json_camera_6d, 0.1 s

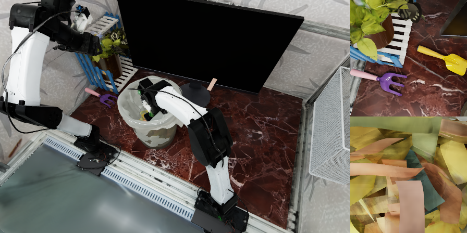R -73 35 821, -7 48 87, 80 -50 34, 17. L -316 -253 696, 14 -3 99, 97 20 -13, 70. Camera 811, 0 -57 -82
{"right": {"position": [-0.073, 0.035, 0.821], "rotation": [-0.596, -0.723, 0.350, 0.800, -0.497, 0.336], "gripper": 0.017}, "left": {"position": [-0.316, -0.253, 0.696], "rotation": [0.195, -0.979, -0.062, 0.971, 0.201, -0.130], "gripper": 0.070}}

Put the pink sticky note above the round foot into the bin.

{"right": {"position": [-0.073, 0.035, 0.821], "rotation": [-0.596, -0.723, 0.351, 0.800, -0.496, 0.336], "gripper": 0.005}, "left": {"position": [-0.316, -0.253, 0.696], "rotation": [0.195, -0.979, -0.060, 0.971, 0.201, -0.131], "gripper": 0.070}}
